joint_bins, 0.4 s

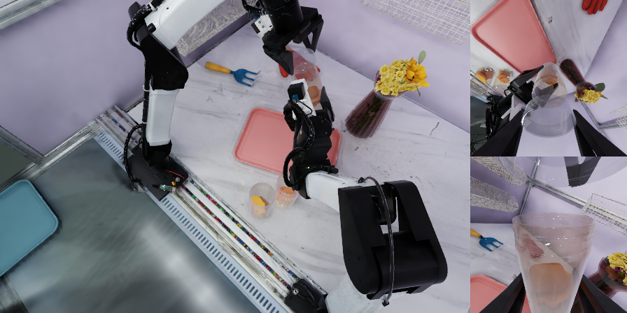R joints 50 107 49 59 19 -28, 368 55 202, 85 52 2, 45 -76 47, 64. L joints -25 111 137 -94 15 -111, 344 98 309, 23 -38 -90, 96 -7 27, 66. Camera -89 -114 716, 33 33 -88, 68 -73 -2

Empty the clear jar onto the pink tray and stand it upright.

128 129 127 130 128 128 135 129 128 128 128 129 128 137
